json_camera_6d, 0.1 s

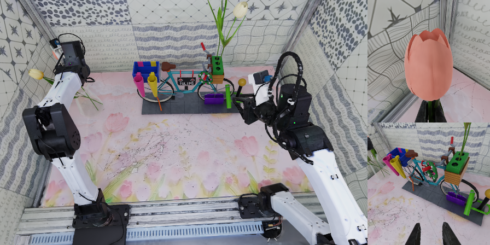R 178 -75 672, -54 -44 71, 84 -37 41, 22. L -489 -229 874, -68 -24 70, 67 -58 46, 4. Camera 858, -1 -51 -86
{"right": {"position": [0.178, -0.075, 0.672], "rotation": [-0.086, -0.817, -0.570, 0.836, -0.370, 0.405], "gripper": 0.022}, "left": {"position": [-0.489, -0.229, 0.874], "rotation": [-0.293, -0.780, -0.553, 0.674, -0.579, 0.459], "gripper": 0.004}}

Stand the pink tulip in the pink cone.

{"right": {"position": [0.178, -0.075, 0.672], "rotation": [-0.086, -0.817, -0.570, 0.836, -0.370, 0.405], "gripper": 0.022}, "left": {"position": [-0.487, -0.249, 0.831], "rotation": [-0.231, -0.738, -0.634, 0.662, -0.597, 0.453], "gripper": 0.001}}
